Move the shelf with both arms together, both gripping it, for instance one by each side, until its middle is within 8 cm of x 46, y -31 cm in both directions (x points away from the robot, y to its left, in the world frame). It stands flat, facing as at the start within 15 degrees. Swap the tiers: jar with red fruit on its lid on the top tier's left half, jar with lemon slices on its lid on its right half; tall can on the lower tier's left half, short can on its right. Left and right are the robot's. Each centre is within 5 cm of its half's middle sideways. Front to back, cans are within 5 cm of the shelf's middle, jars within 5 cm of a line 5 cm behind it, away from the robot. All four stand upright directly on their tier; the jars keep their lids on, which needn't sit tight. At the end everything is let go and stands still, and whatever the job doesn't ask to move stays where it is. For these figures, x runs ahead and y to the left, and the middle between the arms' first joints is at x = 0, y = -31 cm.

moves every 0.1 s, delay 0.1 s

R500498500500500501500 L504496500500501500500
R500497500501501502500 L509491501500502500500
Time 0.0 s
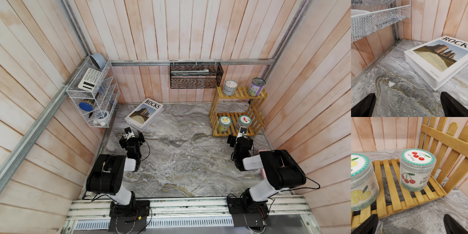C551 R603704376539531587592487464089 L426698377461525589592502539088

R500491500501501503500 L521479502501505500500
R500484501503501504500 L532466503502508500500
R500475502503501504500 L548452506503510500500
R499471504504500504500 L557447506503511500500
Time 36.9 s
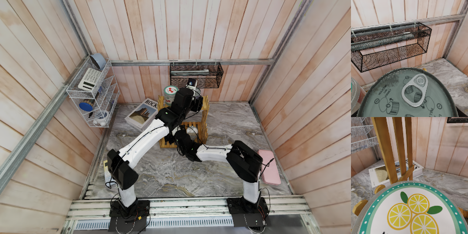C551 R490681378457523588590502543083 L520625387538527588592500460073

R542492471496504494490 L433497467497495502490
R549499472496505494490 L430511475496494503490
R558494473497506495490 L435528481495493504490
R565486475498507496490 L445537481495493504490
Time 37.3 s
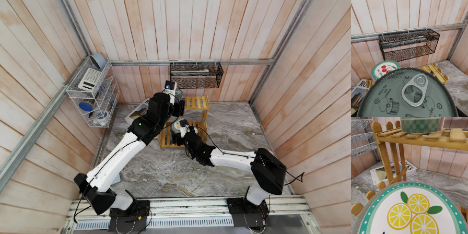C551 R503673368459525588591501542083 L497618374533523592594498467073

R569476480498508497490 L461548485495492504490
R572473484498509497490 L471553490497490503490
R564469490497509496490 L485559495499486501490
R554468492495508494490 L492562498501482500490
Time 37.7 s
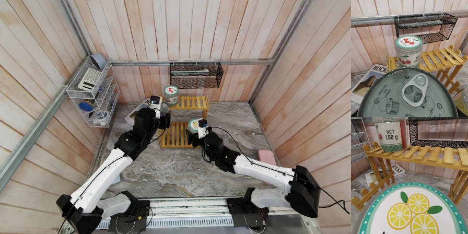C551 R525659361465521591594503535083 L482634367524530592597500475073

R533463498494507492490 L506561500502479499490
R517452503494505493490 L517558501504478498490
R503447513495505494490 L523555508505476497490
R496451522494506493490 L524559513505475497490
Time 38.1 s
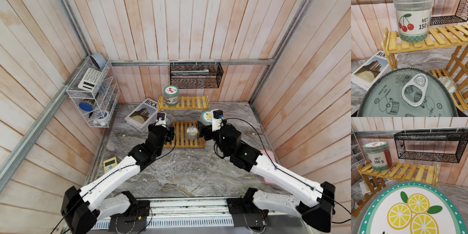C551 R536639361471520594596504529083 L486656364510532594599503488073

R488470540493506492490 L518558524505476497490
R484486553492506491490 L512556531505478497490
R482505565492505492490 L504547540505483497490
R478515571493503493490 L499541545505487497490
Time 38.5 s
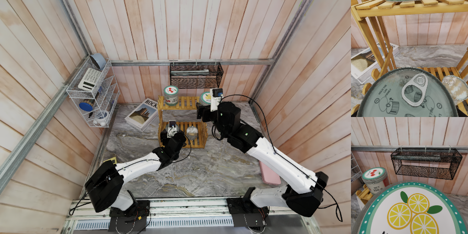C551 R533622374478521595598504522083 L494678370494532595600504504073

R477525570495501494490 L495536548505490497490
R476529567497500496490 L496535548505493497490
R479530552498499497490 L502533539505496497490
R482525541 L505534530504499498490
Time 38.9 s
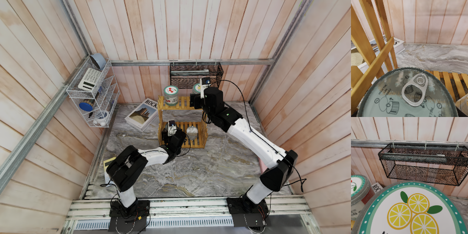C551 R528630396483528594598500517083 L491692383485530594599502515073

R486519525 L507529519
R489513518503499501490 L507525514
R492510512504500501490 L506519510
R493516510 L504518508
